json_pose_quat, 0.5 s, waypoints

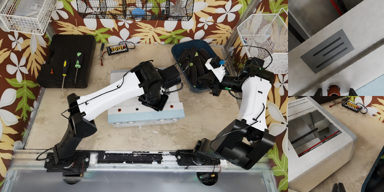R 279 -295 248, 49 71 -50, 82 -57 -1, 0. L 183 -97 191, 4 -14 -99, -49 -87 10, 30. Camera -113 -36 834, 48 -2 -88, -2 -100 1
{"right": {"position": [0.279, -0.295, 0.248], "rotation": [0.234, -0.769, -0.400, -0.441], "gripper": 0.000}, "left": {"position": [0.183, -0.097, 0.191], "rotation": [0.062, 0.966, -0.250, 0.039], "gripper": 0.030}}

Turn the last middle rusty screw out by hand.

{"right": {"position": [0.279, -0.295, 0.249], "rotation": [0.232, -0.771, -0.396, -0.441]}, "left": {"position": [0.185, -0.095, 0.196], "rotation": [0.020, 0.639, -0.766, 0.073]}}
